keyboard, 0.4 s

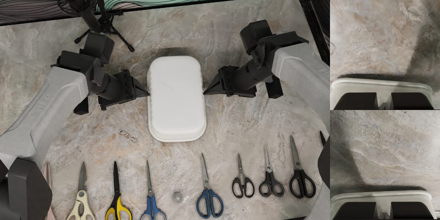R 115 668 285, -42 91 -3, 9 0 -100, 0. L -52 664 279, 42 90 9, -14 -3 99, 0. Camera 735, 0 94 33, 100 0 0

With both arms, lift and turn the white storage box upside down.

R> f8 L> f8 s1
